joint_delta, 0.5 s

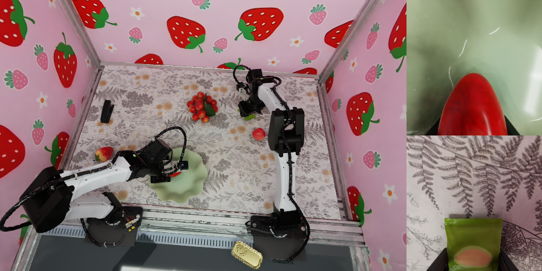R joints 11 139 116 -58 -4 -20, 494 -196 16, 13 11 -99, 51 -86 -3, 48. L joints -43 71 31 -27 3 40, 178 124 42, 25 -31 -92, -97 -15 -21, 54. Camera -137 -30 959, 47 3 -88, 7 -100 1

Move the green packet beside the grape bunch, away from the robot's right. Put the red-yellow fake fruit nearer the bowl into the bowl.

R501501505511508504495 L500496490501508505495
